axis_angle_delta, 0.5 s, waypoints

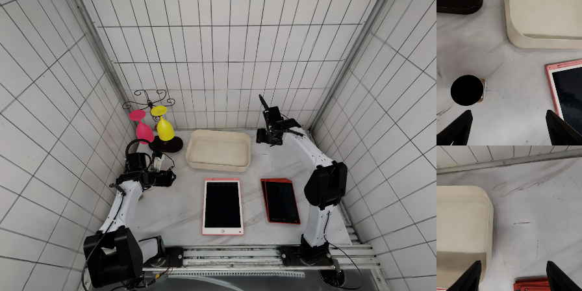R 482 -189 201, 51 -1 -86, -10 -99 -5, 71. L 303 296 151, 52 -31 -80, -20 -95 24, 80. Camera -119 51 892, 63 0 -77, -1 -100 -1

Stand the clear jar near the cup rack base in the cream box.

right position: 0.0 0.0 0.0; gripper: 7.1
left position: 2.3 4.6 0.0; rotation: 0.81 -0.52 0.27 15.4; gripper: 8.0
